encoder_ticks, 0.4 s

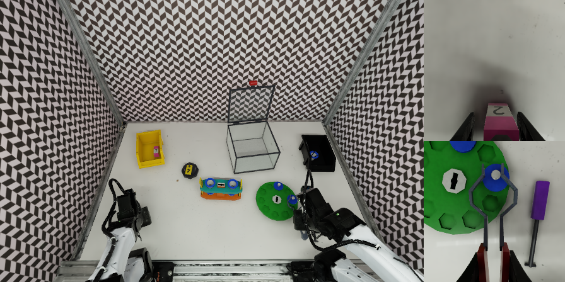R joints 26 44 28 -53 10 26, 164 -260 83, 40 -2 -92, -5 -100 0, 27. L joints 14 51 13 -22 -3 -5, 196 363 23, 46 17 -87, 35 -94 0, 48. Camera -117 62 886, 63 1 -77, 0 -100 -1
2339,2546,2371,1447,2165,2348,27,2207,2623,2198,1794,2019,1987,48

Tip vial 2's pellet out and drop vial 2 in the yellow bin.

2339,2546,2371,1447,2165,2348,27,2207,2623,2197,1807,2020,1993,47
